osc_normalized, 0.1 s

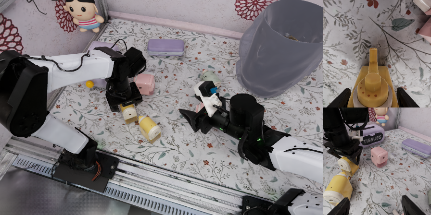R 218 13 158, 45 83 -33, 88 -47 0, 71. L 215 243 55, 6 4 -100, 63 -78 0, 60. Camera -134 -5 695, 50 16 -85, 28 -96 -2

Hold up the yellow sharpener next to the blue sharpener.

[0.000, 0.000, 0.000, 0.000, 0.000, 0.000, -0.60, 0.002, 0.002, 0.000, 0.000, 0.000, 0.000, 0.34]
